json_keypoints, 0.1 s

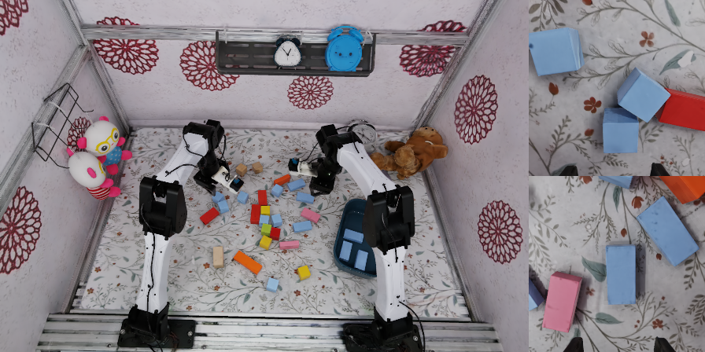R 431 -145 91, 5 21 -98, 97 -26 0, 45. L 435 180 77, -8 -11 -99, -85 52 1, 45. Camera -146 18 981, 57 1 -82, 2 -100 1
{"right": {"points": [425.4, -169.2, 208.7, 399.7, -136.2, 91.5, 462.9, -152.9, 91.3]}, "left": {"points": [443.8, 194.0, 196.2, 407.1, 197.3, 77.5, 462.2, 163.5, 77.1]}}

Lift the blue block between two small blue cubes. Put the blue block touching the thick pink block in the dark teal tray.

{"right": {"points": [432.1, -157.2, 198.1, 405.1, -120.7, 82.2, 469.5, -135.6, 81.4]}, "left": {"points": [443.9, 193.9, 196.2, 407.2, 197.2, 77.5, 462.0, 163.6, 77.1]}}
